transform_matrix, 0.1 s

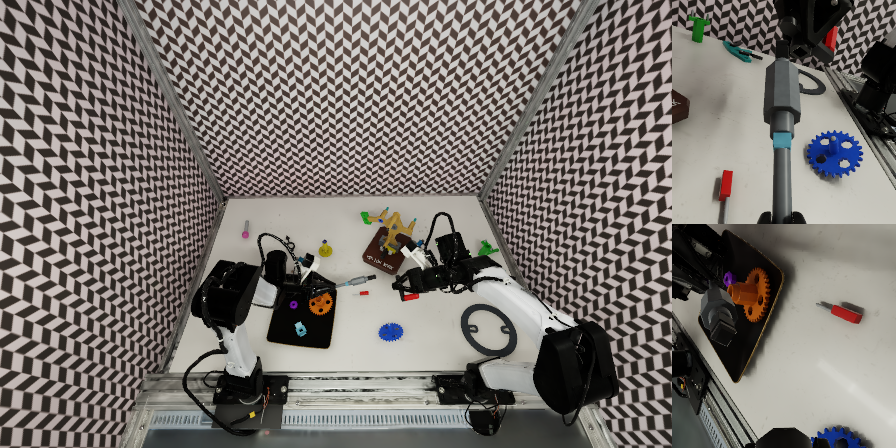R 240 -112 148, 9 79 -61, 36 -60 -72, 22. L 259 84 104, -7 -100 -6, -95 5 32, 9. Camera -120 56 881, 63 1 -78, 0 -100 -2
right matrix: 0.928 0.361 0.090 0.240 0.156 -0.596 0.787 -0.112 0.338 -0.717 -0.610 0.148; gripper: 0.022
left matrix: 0.312 -0.947 -0.073 0.259 -0.082 0.049 -0.995 0.084 0.947 0.316 -0.062 0.104; gripper: 0.009

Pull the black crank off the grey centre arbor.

right matrix: 0.825 0.550 0.129 0.238 0.311 -0.633 0.709 -0.130 0.472 -0.545 -0.693 0.126; gripper: 0.000
left gripper: 0.000
